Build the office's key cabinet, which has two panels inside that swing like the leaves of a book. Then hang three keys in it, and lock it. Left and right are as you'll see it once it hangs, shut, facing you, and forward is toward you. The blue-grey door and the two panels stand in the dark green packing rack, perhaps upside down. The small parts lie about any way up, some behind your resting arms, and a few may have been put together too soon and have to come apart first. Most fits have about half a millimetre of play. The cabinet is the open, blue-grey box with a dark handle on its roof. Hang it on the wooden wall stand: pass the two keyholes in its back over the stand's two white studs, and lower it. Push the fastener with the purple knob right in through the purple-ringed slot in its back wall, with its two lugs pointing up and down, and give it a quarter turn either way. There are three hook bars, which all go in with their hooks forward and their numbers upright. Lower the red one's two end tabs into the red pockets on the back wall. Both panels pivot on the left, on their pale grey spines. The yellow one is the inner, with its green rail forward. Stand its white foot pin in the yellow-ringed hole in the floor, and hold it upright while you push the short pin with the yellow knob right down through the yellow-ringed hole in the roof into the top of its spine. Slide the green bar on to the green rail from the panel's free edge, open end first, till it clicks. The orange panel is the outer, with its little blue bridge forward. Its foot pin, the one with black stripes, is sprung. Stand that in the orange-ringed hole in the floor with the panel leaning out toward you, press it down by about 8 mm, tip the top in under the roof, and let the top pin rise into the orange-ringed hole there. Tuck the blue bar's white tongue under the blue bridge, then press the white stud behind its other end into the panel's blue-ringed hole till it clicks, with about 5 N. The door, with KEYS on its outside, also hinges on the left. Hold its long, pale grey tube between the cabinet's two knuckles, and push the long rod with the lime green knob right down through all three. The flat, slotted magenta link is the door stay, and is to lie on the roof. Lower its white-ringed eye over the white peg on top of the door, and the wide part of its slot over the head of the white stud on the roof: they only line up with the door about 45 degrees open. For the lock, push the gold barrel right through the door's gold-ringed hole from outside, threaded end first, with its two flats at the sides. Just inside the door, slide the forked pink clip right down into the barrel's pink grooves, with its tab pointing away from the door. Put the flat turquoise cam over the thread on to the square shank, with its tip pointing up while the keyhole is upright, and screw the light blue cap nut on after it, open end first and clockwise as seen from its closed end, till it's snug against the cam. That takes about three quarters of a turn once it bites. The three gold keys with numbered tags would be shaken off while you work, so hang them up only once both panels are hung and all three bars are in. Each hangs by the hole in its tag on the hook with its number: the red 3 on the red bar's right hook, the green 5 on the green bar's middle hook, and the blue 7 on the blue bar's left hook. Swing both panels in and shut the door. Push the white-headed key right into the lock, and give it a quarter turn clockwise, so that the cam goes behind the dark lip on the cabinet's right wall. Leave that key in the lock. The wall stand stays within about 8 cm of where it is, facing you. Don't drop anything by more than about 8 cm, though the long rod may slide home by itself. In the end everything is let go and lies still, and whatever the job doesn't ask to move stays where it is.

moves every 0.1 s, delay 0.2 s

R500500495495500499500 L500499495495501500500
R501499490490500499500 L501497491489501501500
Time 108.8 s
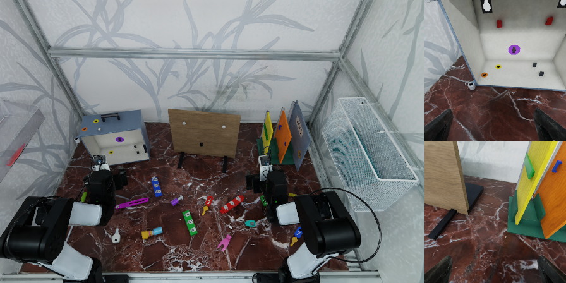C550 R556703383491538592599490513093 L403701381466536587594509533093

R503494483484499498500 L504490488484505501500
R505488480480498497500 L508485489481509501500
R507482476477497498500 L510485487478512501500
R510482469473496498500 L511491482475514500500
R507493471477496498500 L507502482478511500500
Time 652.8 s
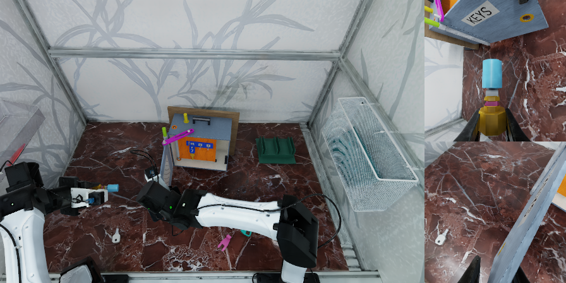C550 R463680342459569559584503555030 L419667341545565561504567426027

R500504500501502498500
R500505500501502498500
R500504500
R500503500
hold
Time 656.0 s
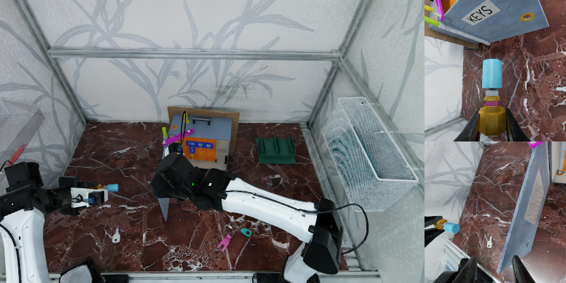C550 R466660344436561546576559527037 L419667341544566561504567426026

R500476502486498529500
R502476502486497529500 L504498505502502504490
R502475501487496529500 L509495510504504508490
R503474499487495529500 L518489517508506511490
R505473498488493529500 L522482522511505513490
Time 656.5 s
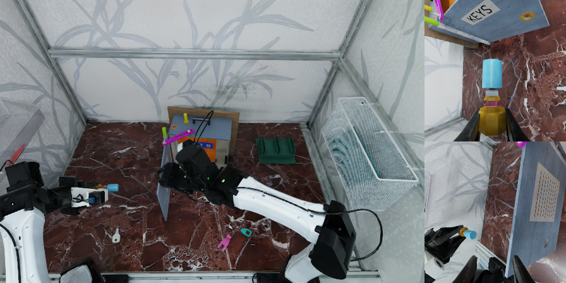C550 R468658348422549539557582510037 L421667342544566560500567426026

R506472497489492527500 L525477525514503512490
R507472496491492525500 L525473526516501510490
R506473494493492522500 L521471526517499508490
R508474492494491521500 L522469524518497505490
R511474492494491520500 L525466523518496502490
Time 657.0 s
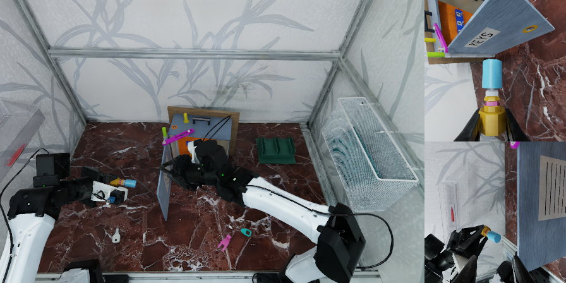C550 R471655350411533531534594496037 L435663347545565561480574436026

R513475492495491520500 L528464521519497500490
R515475491495490520500 L529462520519495497490
R516475489496489520500 L529461520519493495490
R518475489496488519500 L530460519519492493490
R521474486497486519500 L531463515517493491490
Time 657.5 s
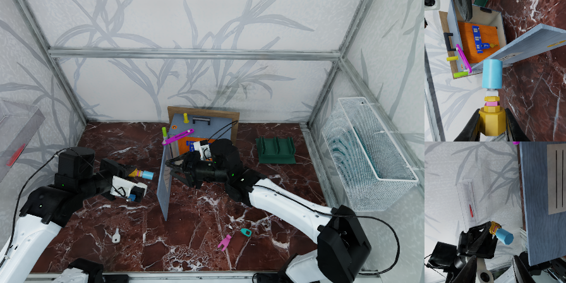C550 R475652351405519524515598485037 L450656350547555569476583450026

R524473484498485519500 L532466512515493490490
R524475482499485518500 L530469509513494489490
R518477482501487514500 L520474510511494491490
R520480482503488512500 L513479509509494492490
R523483483504489510500 L511482507507495493490
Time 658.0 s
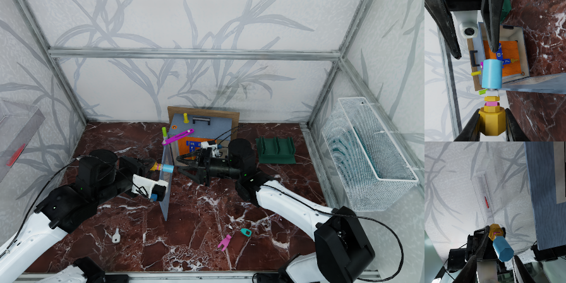C550 R482648351401503514499597475037 L465648350552543574481590461026

R526488485503491508500 L512485504506496494490
R524489486503492507500 L512487502506498494490
R520489485504492506500 L509487504506497494490
R517491485505492505500 L507488505505497495490
R515492486505493504500 L506489504505498495490
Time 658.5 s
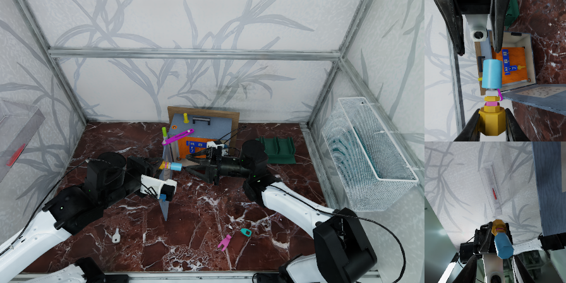C550 R489646350400495508493596473037 L470646350553539576485592463026

R510495489504495503500 L504490505504498496490
R507498493504498502500 L502489505504497496490
R504501496503499501500 L501490505504497496490
R504502496 L501490505504498496490
R504502495 L501490505504498496490
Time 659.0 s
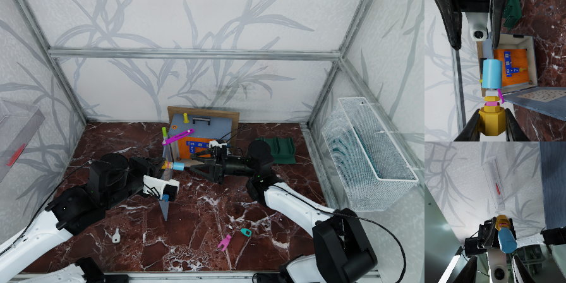C550 R491644350400492505491596473037 L471646349553538576486592464026

R504502495 L501490505504498496490
R504502495 L500492504503498497490
R504502495 L500495503502498498490
R504502496 L500498502
R504502496
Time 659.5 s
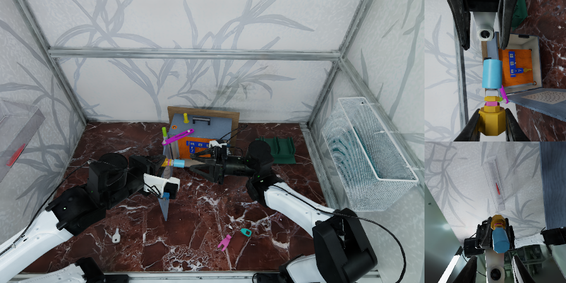C550 R491644349400492505491596473037 L471643351553534578490594466026

R503500497
R502498497
R501497497
R501498498
R501498498
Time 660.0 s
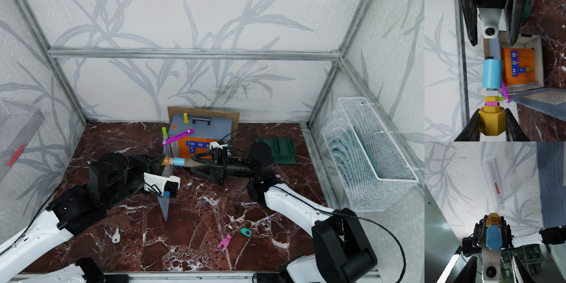C550 R491645349400492505491596474037 L471643351552533578490594467026

hold
hold
hold
hold
hold
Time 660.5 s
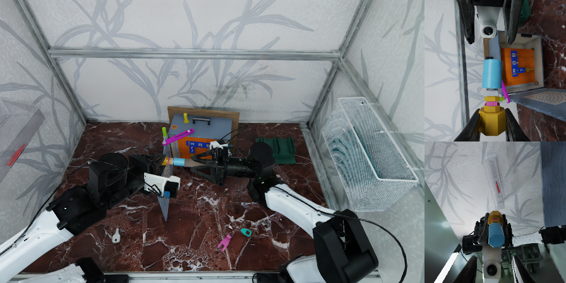C550 R491644348400491504490596475037 L471643351552533578490594467026

R494501501499500501500
R489501502498500502500
R484500503497499502500
R479502505496499502500
R483502506496500502500
R484496507497501502500
R485492507
R484491506
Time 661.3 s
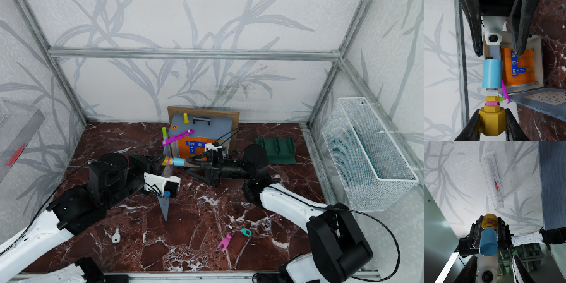C550 R487646348401490503490596473037 L471643351552533578490594467026

R486494506
R487496507
R486496507
R484496506
R485496506
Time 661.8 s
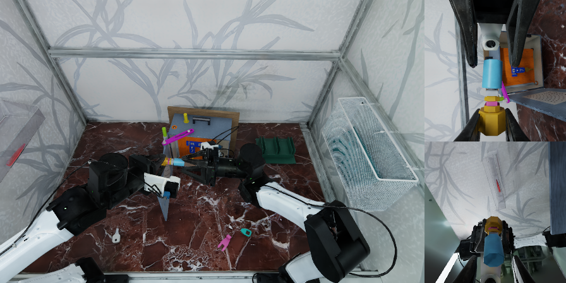C550 R484645348401489503489596474037 L471643351552534578490594467026

R489498506
R492499507
R493500506
R493500506
R493500506
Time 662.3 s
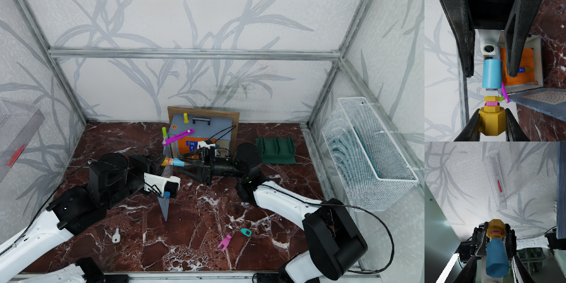C550 R482644348401488503488596474037 L471643351552534578490594467026

R494501505
R497502503
R498501501
hold
hold
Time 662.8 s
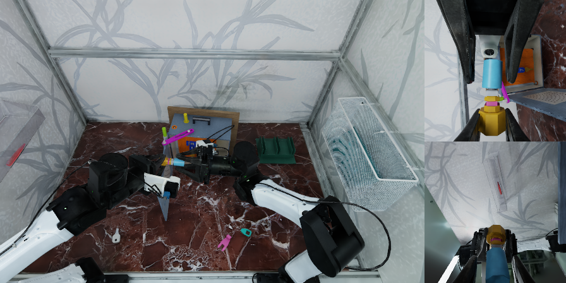C550 R480644350401489504488596473037 L471643351552534578490594467027

R500500500500500500463
R500500500500500500463
R500499500500500500480
R501499500501500501480
R501499500501500500480
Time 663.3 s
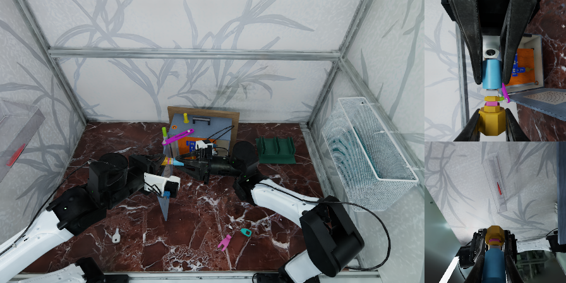C550 R480644350401489504488595472021 L471643351552533579490594467027

hold
hold
hold
hold
L499500500500500500517
L499500500500500500517
L499500500500500500516
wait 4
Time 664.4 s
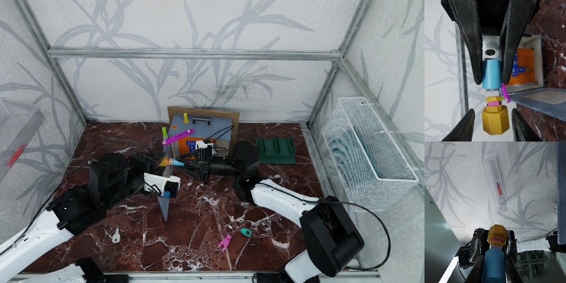C550 R480644350401489504489595473021 L471643351552533579490594467043

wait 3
L505499496500508498500
L510498492499515496500
L510497491499521494500
L511496490500524493500
L510496491500525492500
L511494490501525492500
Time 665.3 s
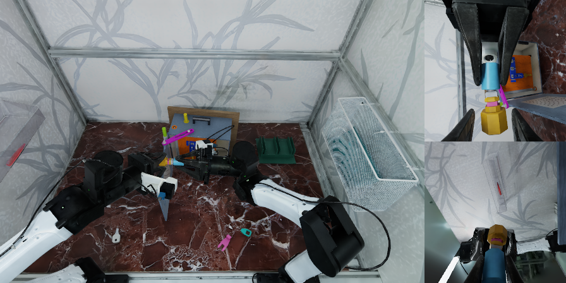C550 R480644350401489504489596473021 L471644350563533571490593465043

L510493490501525492500
L510494491501525492500
L509497492501524492500
L508499492500524492500
L507499492500524493500
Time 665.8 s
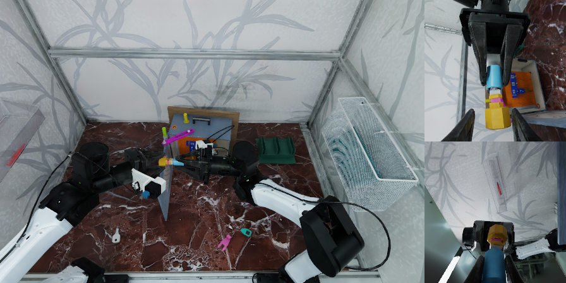C550 R480644350401489504489596473021 L471642350580527554491594466043

L506498492500524493500
L505498493500522493500
L503496495501521493500
L502496497501517494500
L500496500501513495500
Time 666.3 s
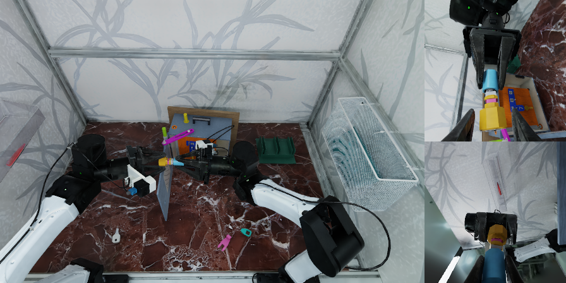C550 R480644350401489504489596473021 L471644349592522533491593464043

L501493499502510496500
L501491499503507497500
L501491499503505498500
L500491500503504498500
L500492501503503499500
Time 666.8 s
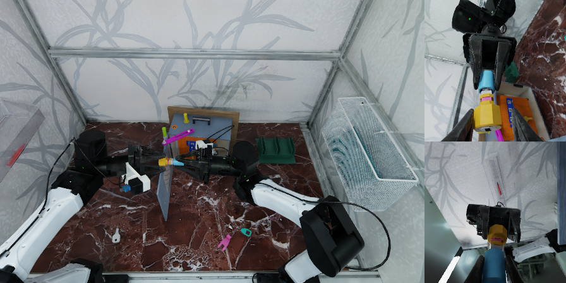C550 R480644350401489504489596473021 L471645350595519524491593464043

L500493501502502499500
L500494501
L500497500
hold
hold
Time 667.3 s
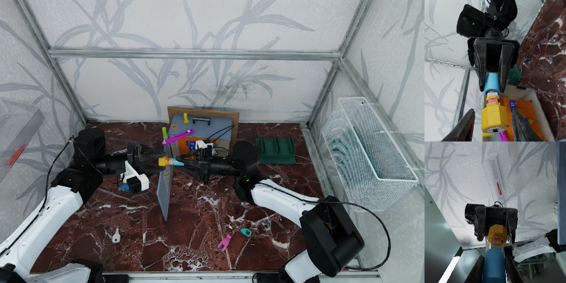C550 R480644350401489504489596473021 L471643350596517522491594466043

hold
hold
L500500500500500500460
L500500500500500500460
L500500500500500500475
L500500500500500500475
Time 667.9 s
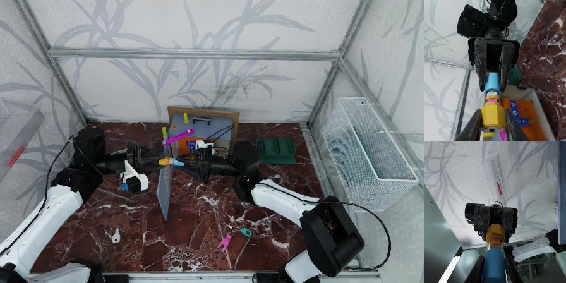C550 R480644350401489504488596473021 L471643350596517522491594466027

L500500500500500500475
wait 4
R500500500506500500490
R500500500513501500490 L500500500499499500490
R499500500526503500490 L499500500497499500490
R499500499537504499490 L499500500496499500490
R500500500553506499490 L499501500494499500490
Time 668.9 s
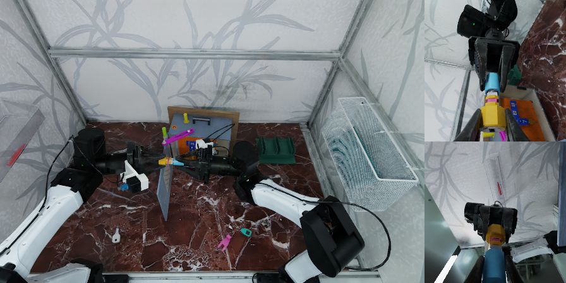C550 R480644350401489504489598481021 L471643350596517522491594466027

R500501500565507498490 L499501500492499500490
R500501500573508498490 L498501500490499500490
R500501500578508498490 L498501500489499500490
R500501500580509498490 L498502500489499500490
R500501500581509498490 L498503500489498500490
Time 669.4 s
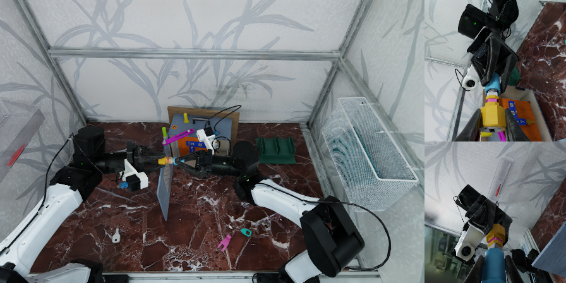C550 R480644350401490503493585551021 L471642350596518521491592461027

R500501500581509498490 L498503500489498500490
R500502500581509497490 L498503500489498500490
R500502500582509497490 L498504500488498501490
R500502500582509497490 L498504501488498501490
R500502500581509497490 L498504501488498501490
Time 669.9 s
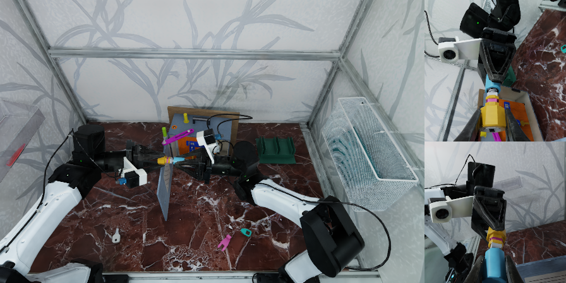C550 R480643350400491503502506600021 L471642350596520519491588453027

R500502500581509497490 L498504501488498501490
R499502499580508497490 L498504500489498500490
R499502499580508497490 L497504501489498500490
R499502499580508497490 L497504501489498500490
R499502499580508497490 L498504501488498501490
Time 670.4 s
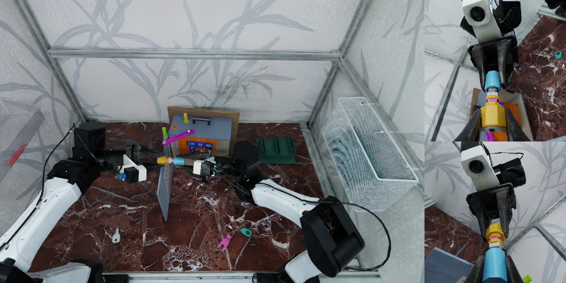C550 R480643350400492505509420560021 L471642350596522518491583445027

R499503499580508497490 L498504501489497501490
R499503499580508497490 L497504501489497501490
R499503498562506498490 L498504501490497501490
R499504499545504498490 L498504501492498501490
R499504499526502499490 L498504501494498501490
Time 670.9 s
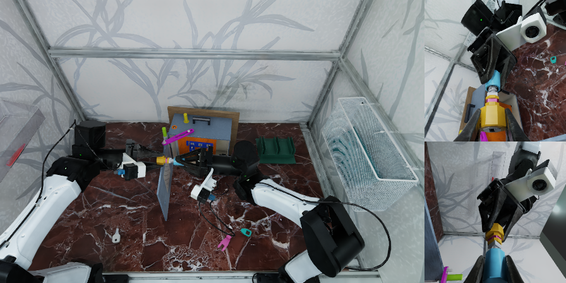C550 R480643350401491506507405469021 L470642350596524516491578438027

R499504499514501499490 L498504501495498501490
R499504499506500499490 L499504501496498501490
R499504499 L499504501496498500490
R499505499 L499504501496498500490
R499505499 L499504501497499501490
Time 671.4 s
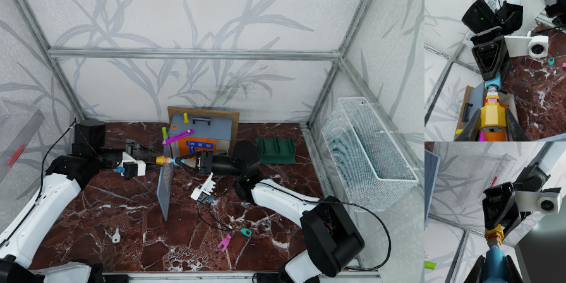C550 R480643350401491506505414449021 L470642350596525516491576435027

R499504499 L499503501
R499504499 L499503501
R499504499 L499503501
R499504499 L499503501
R499504499 L499503501
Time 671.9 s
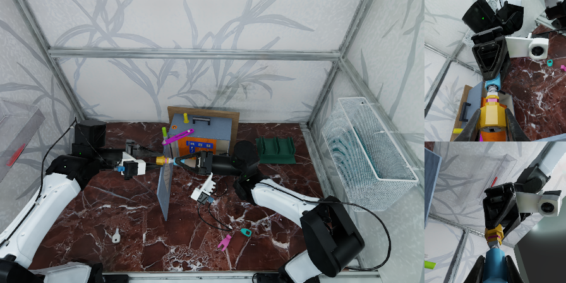C550 R480643350401491506505415448021 L470642350595525516492574433027

R499503500 L499502502
R499503500 L500502502
R499502500 L500502502
R500502500
hold
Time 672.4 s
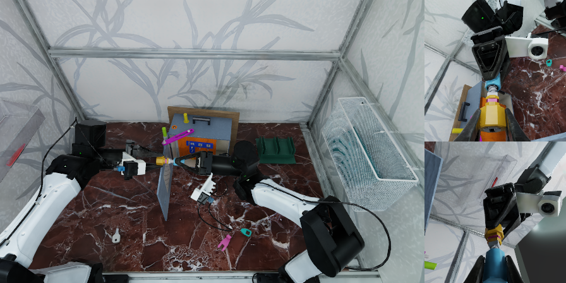C550 R480644350401491506504414449021 L470642350595526516491574433027

hold
hold
hold
R503501500
R505501501
R506501501
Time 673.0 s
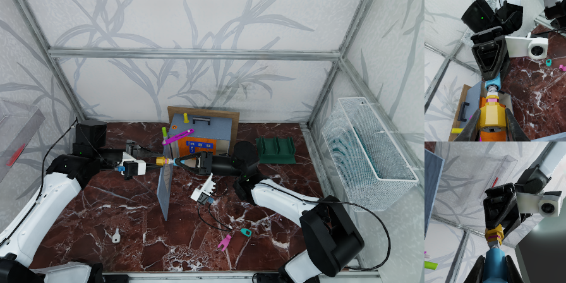C550 R480644350401491506504414449021 L470642350595526516491573433027

R509501501
R510501500
R511501499
R511500498 L500498498
R510500500 L501497496
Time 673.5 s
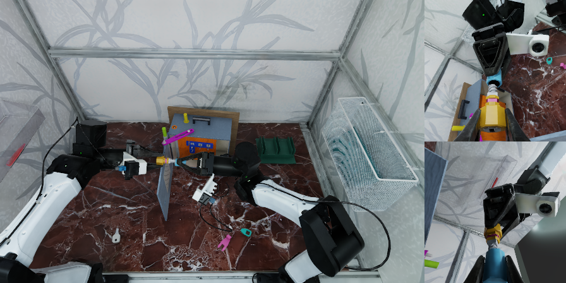C550 R482644349401491504506415448021 L469643351594527518491573433027

R508498502 L501496495
R506497502 L501497495
R506497502 L501497495
R506497503499503500490 L501497495
R505498503499503500490 L501497496
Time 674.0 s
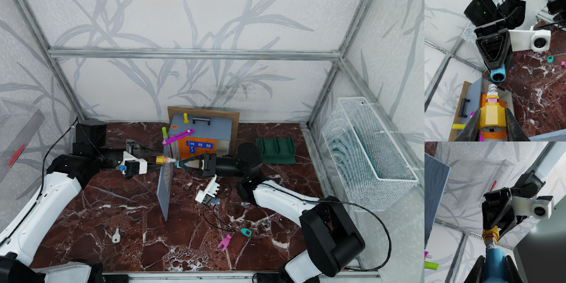C550 R483645349400491503506415448021 L469643351594527518492574433027

R504499503499503499490 L501498496
R502501503498502499490 L501498497
R501503504498502499490 L501499498
R500503504 L500499498
R500503503
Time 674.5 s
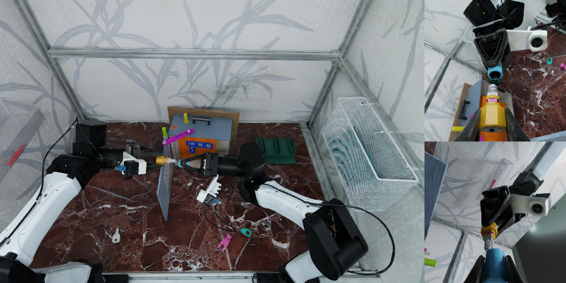C550 R484644349401491504506415448021 L470643350595526517491574433027

R500502502
hold
hold
hold
hold
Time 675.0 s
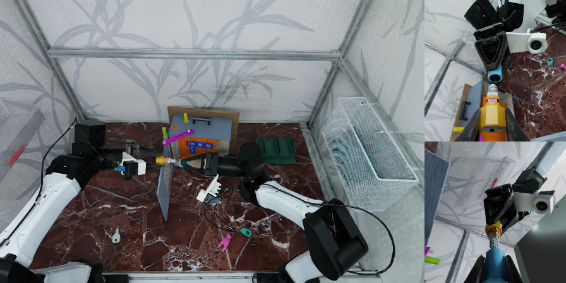C550 R484644349401491505505414449021 L470642350595526517491574433027

R510505501497500499490 L491510501496499499490
R520510502494501498490 L481519501492498498490
R520514504489501497490 L472527503488496496490
R513513502486500497490 L469530504486495495490
R505512501485499497490 L472527502487495495490
R504514501482500497490 L474529502486495495490
R505515503481501497490 L475532503485494495490
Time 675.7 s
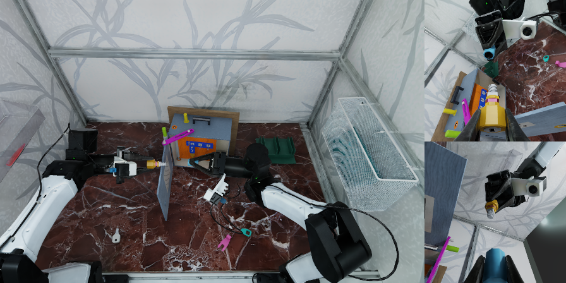C550 R490649353401495512499409459021 L459652352594525521500566424027

R504514503482501497490 L477532503485495495490
R504513504482502497490 L481536500484496495490
R504514505481503497490 L485538497483497495490
R503512505482503498490 L489536495484497495490
R504512505482504498490 L492537492483498495490
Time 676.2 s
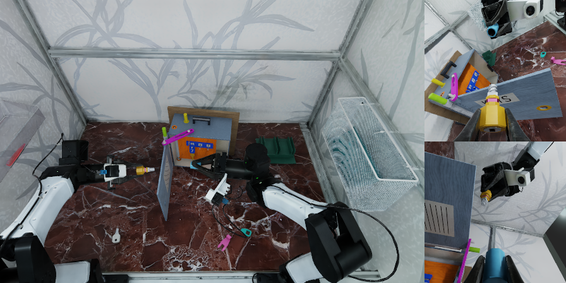C550 R492655355401502515495402480021 L450664354593525526510551415027

R504513505481504498490 L494538491483498495490
R504512505482504498490 L495536491484499496490
R504512505481504498490 L496538489482499496490
R504513505481505497490 L496538487482499496490
R504511504482504498490 L497537486483499497490
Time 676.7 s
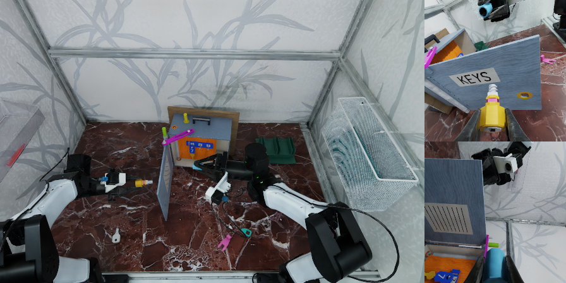C550 R494660358402509520491400501021 L447679352593526524514533407027

R504511504482505498490 L498539483481499497490
R505510505481506498490 L499539482480499498490
R504508504483505499490 L499534484482499499490
R505508505482506499490 L506526487485502499490
R505509505480507498490 L513518491489504500490
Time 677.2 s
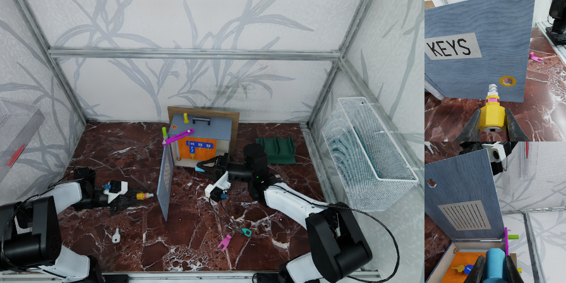C550 R496667360405519525488404524021 L446694346594527519516512402027

R506511506478508498490 L518512493492506501490
R507510506477509498490 L520509494493507501490
R507508507477510498490 L512506498494504501490
R507508507477510498490 L505506499494501501490
R508508507477511498490 L500506500494500501490
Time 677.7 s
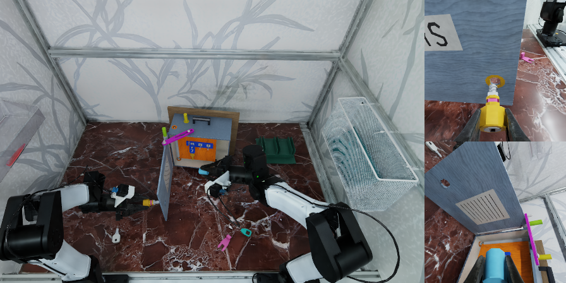C550 R499674362409531530488415550021 L452697344596527511509508401027

R508510506477512498490 L500506499494500501490
R509511505477512498490 L500506498494500501490
R509511505477512498490 L500505498494500501490
R509510505477513497490 L499504498495500501490
R509511505477513497490 L499503499496500501490
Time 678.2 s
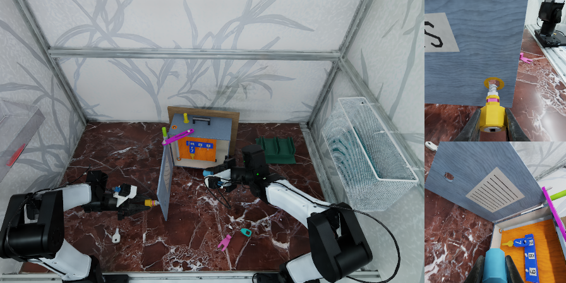C550 R503681364416544533494433574021 L452698344596528510509506401027

R510513504477514497490
R511516503477514496490
R512517502477515496490 L500499502
R512517502477515496490
R512516502478516495490
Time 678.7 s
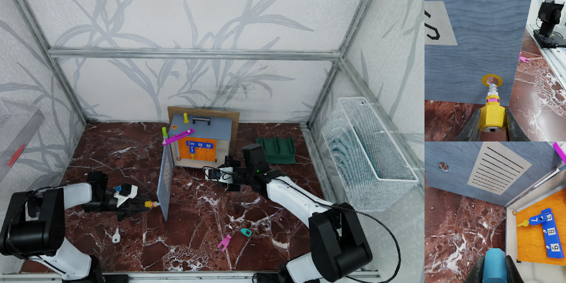C550 R508686365426557534505454588021 L452698344595529509509502400027

R513516502478516495490
R513516501478516495490
R514516500478516495490
R515516499479517494490
R515516498480517494490
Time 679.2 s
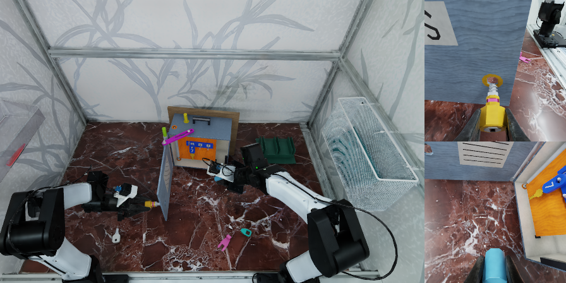C550 R514693365438572532521476595021 L452698344595529509509502400027

R516515497480518493490
R516515497480518493490
R517515497481518492490
R518515496482518492490
R519515494482518491490
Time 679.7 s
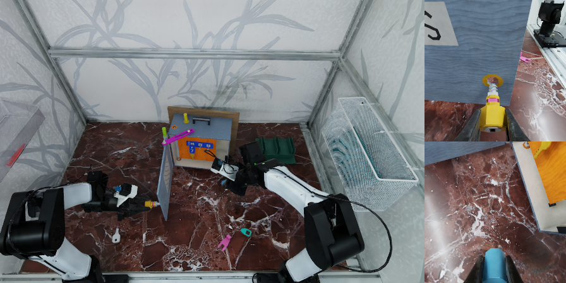C550 R521699364453584527540493591021 L452698344595529509509503400027

R519515494482519490490
R520514494483519490490
R520514493483519489490
R522514492484518488490
R522514491484518488490
